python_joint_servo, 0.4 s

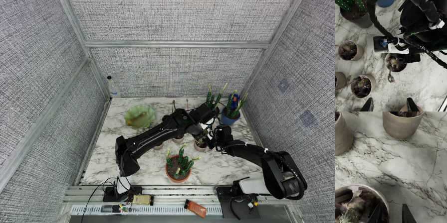R joints 15 79 30 2 -13 -19, 315 -183 60, 57 38 -73, 61 -79 7, 25. L joints -62 109 116 -64 -8 1, 245 -97 265, 37 -41 -83, -84 -53 -11, 41. Camera -134 70 876, 64 0 -77, 0 -100 1
right.servo_j([0.266, 1.384, 0.524, 0.030, -0.231, -0.340])
right.gripper.move(0.025)
left.servo_j([-1.076, 1.899, 2.023, -1.116, -0.134, 0.019])
left.gripper.move(0.041)

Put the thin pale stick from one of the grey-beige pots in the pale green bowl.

right.servo_j([0.270, 1.379, 0.518, 0.033, -0.228, -0.335])
right.gripper.move(0.019)
left.servo_j([-1.070, 1.915, 2.002, -1.066, -0.129, 0.023])
left.gripper.move(0.040)
